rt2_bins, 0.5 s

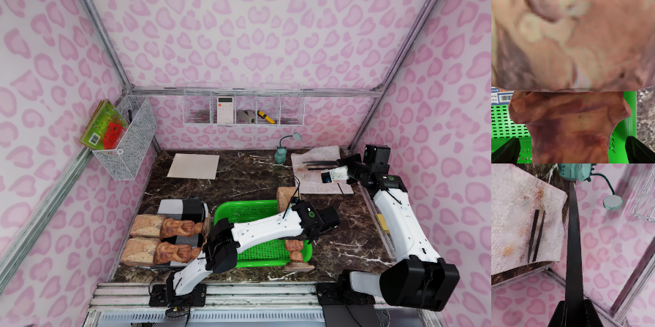R 396 -316 276, 81 11 -58, 52 31 79, 15. L 185 -125 130, 31 -1 -95, -1 -100 1, 91. Camera -119 52 889, 65 0 -76, -1 -100 -1

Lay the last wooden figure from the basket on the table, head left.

0 128 128 128 128 128 128 255 129 128 128 128 127 128 114
